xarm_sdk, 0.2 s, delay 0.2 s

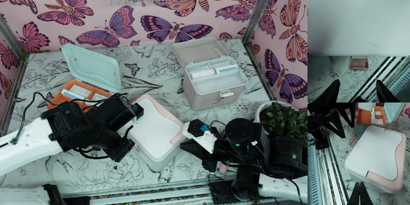R 97 -106 207, 37 77 -51, 90 -44 -1, 0. L 139 72 182, 24 -27 -93, -78 -63 -2, 57. Camera -128 5 782, 55 -6 -83, -10 -99 0
right.set_servo_cartesian([96.5, -105.7, 206.9, -179.2, -59.3, 63.3])
right.set_gripper_position(0)
left.set_servo_cartesian([138.7, 72.1, 182.3, -178.7, -21.0, -51.6])
left.set_gripper_position(532)

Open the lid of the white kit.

right.set_servo_cartesian([96.4, -106.0, 206.4, -179.2, -59.2, 63.3])
left.set_servo_cartesian([156.4, 47.3, 164.6, -180.0, -13.4, -51.5])
left.set_gripper_position(520)
